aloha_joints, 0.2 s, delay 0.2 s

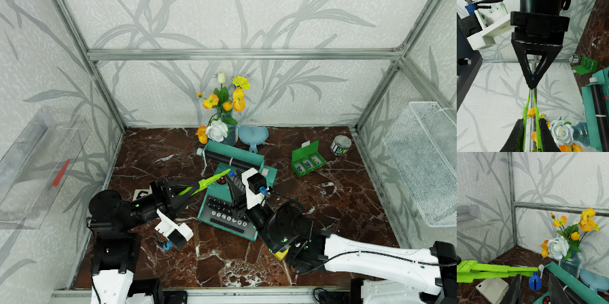R joints 70 80 57 30 37 -4, 238 63 360, 84 54 10, 54 -84 0, 30. L joints 5 39 41 5 67 83, 203 159 360, 42 -91 2, 1 -2 -100, 17. Camera -79 74 873, 61 0 -79, 0 -100 0
[0.083, 0.676, 0.708, 0.087, 1.176, 1.454, 0.18, 1.229, 1.392, 0.989, 0.532, 0.650, -0.077, 0.31]

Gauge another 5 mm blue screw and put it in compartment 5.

[0.083, 0.676, 0.708, 0.087, 1.176, 1.454, 0.14, 1.229, 1.392, 0.989, 0.536, 0.650, -0.077, 0.04]
